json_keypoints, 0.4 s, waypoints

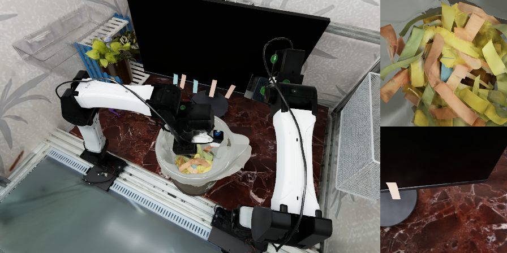R 338 -220 348, 73 12 -67, 8 -99 -8, 94. L 116 -57 207, 8 -22 -97, -93 -36 1, 41. Camera -172 -191 811, 51 25 -82, 43 -90 0
{"right": {"points": [249.9, -234.3, 429.0, 333.0, -163.9, 353.0, 342.3, -276.8, 343.7]}, "left": {"points": [106.8, -29.7, 323.6, 87.4, -67.6, 207.2, 144.6, -45.5, 206.7]}}

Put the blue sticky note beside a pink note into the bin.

{"right": {"points": [249.9, -234.3, 429.1, 333.1, -163.9, 353.2, 342.4, -276.7, 343.9]}, "left": {"points": [117.1, 48.5, 414.9, 140.4, -25.5, 318.2, 187.6, 15.1, 318.5]}}
